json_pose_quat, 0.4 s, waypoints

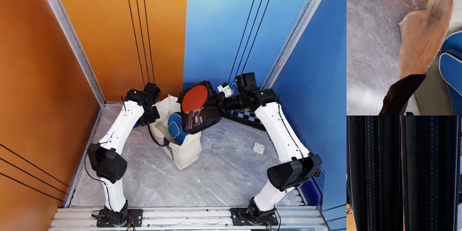R 369 -100 343, 31 76 -56, 0 -59 -81, 41. L 380 177 236, 32 3 -95, 35 -93 9, 5. Camera -136 55 879, 65 0 -76, -1 -100 -1
{"right": {"position": [0.369, -0.100, 0.343], "rotation": [0.446, -0.881, 0.072, -0.141], "gripper": 0.041}, "left": {"position": [0.380, 0.177, 0.236], "rotation": [0.015, 0.970, 0.181, 0.160], "gripper": 0.005}}

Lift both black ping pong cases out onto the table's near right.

{"right": {"position": [0.344, -0.154, 0.363], "rotation": [0.477, -0.850, 0.112, -0.194], "gripper": 0.000}, "left": {"position": [0.380, 0.180, 0.236], "rotation": [0.013, 0.968, 0.191, 0.161], "gripper": 0.000}}
